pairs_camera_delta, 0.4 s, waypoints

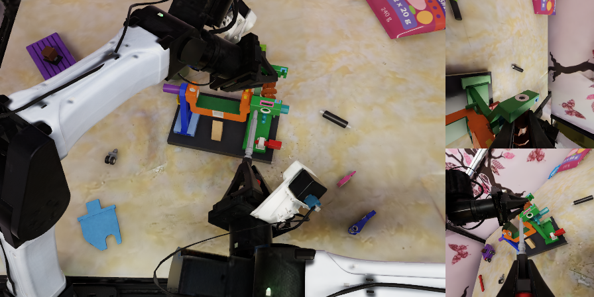R 38 37 552, 1 -77 63, 73 44 52, 15. L 77 -125 648, 75 17 64, 66 -17 -73, 18. Camera 712, -1 -41 -91

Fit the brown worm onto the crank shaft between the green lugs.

R: position x=+12 y=+9 z=+27 rotation rx=+4.1 ry=+0.7 rz=+1.9 grip=-15 | L: position x=+0 y=+0 z=+0 rotation rx=+0.1 ry=+0.0 rz=+0.0 grip=-18
